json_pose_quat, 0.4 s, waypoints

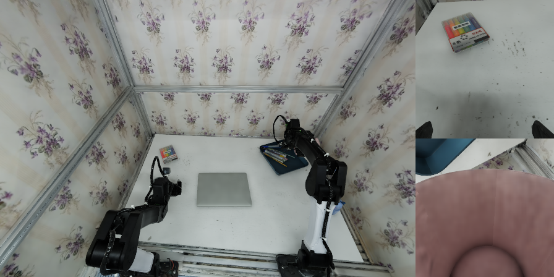R 495 -488 172, 22 -80 -55, 86 -11 50, 86. L 376 270 76, 86 0 -51, -4 -100 -7, 95. Camera -91 62 862, 70 0 -71, -3 -100 -3
{"right": {"position": [0.495, -0.488, 0.172], "rotation": [0.447, 0.730, 0.495, -0.151], "gripper": 0.086}, "left": {"position": [0.376, 0.270, 0.076], "rotation": [0.020, -0.869, 0.032, -0.493], "gripper": 0.095}}

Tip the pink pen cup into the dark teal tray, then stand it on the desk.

{"right": {"position": [0.509, -0.431, 0.162], "rotation": [0.370, 0.808, 0.458, 0.016], "gripper": 0.080}}
